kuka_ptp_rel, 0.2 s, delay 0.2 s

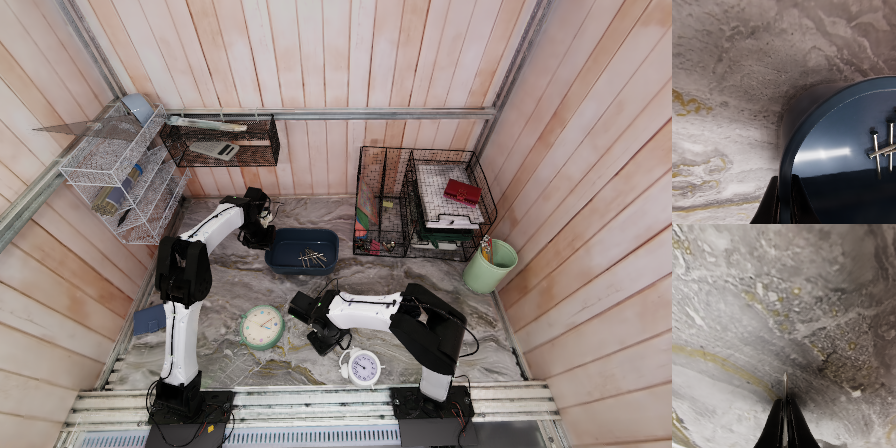R joints 60 102 59 -45 1 22, 150 -42 14, 2 2 -100, 62 -78 -1, 2. L joints -14 131 111 -60 9 -12, 461 161 55, 12 -18 -98, -6 -98 18, 5. Camera -119 -63 882, 63 -1 -77, -2 -100 -1

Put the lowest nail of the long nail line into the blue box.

R: PTP_REL {A1 0.06, A2 -1.56, A3 2.14, A4 -3.89, A5 0.11, A6 0.06}
R: GRIP(0.0)
L: GRIP(0.0)
